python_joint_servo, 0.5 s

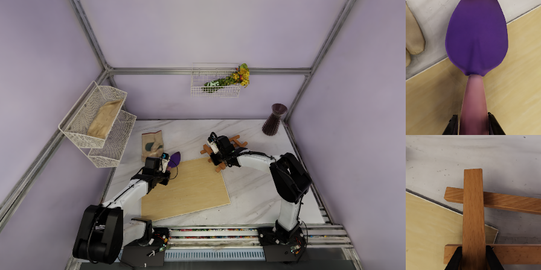R joints 36 109 69 -11 2 1, 392 -18 71, 51 35 -79, 57 -82 1, 21. L joints -8 70 29 -15 4 9, 286 247 59, 54 -17 -82, -32 -95 -2, 27. Camera -124 55 882, 64 -1 -77, -1 -100 1
right.servo_j([0.622, 1.898, 1.206, -0.198, 0.029, 0.014])
right.gripper.move(0.021)
left.servo_j([-0.148, 1.216, 0.510, -0.264, 0.077, 0.152])
left.gripper.move(0.027)

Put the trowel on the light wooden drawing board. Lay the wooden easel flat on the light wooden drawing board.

right.servo_j([0.685, 1.624, 0.913, -0.230, -0.456, -0.545])
right.gripper.move(0.000)
left.servo_j([-0.027, 1.092, 0.320, -0.257, 0.311, 0.467])
left.gripper.move(0.000)
